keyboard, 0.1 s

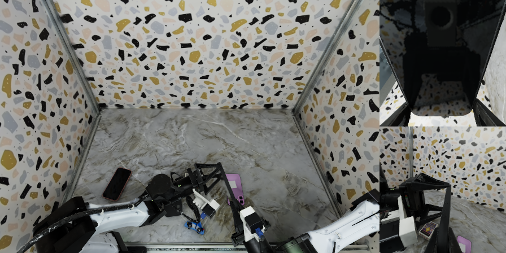R 137 595 221, -38 -2 92, 91 -16 37, 10. L 97 611 331, 92 -17 35, 15 98 10, 74. Camera 889, 1 76 65, 100 -1 0

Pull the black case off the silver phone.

R> x10 L> d2 w1 e1 x19
